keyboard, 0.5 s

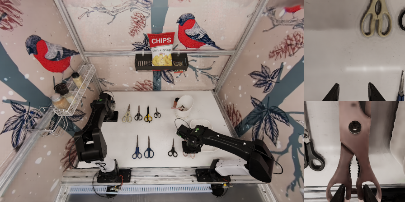R 233 809 272, 3 100 -1, 100 -3 0, 24. L -274 746 465, 0 98 20, 100 0 0, 38. Camera 883, 0 76 65, 100 0 0

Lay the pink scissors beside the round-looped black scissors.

R> f27 x24
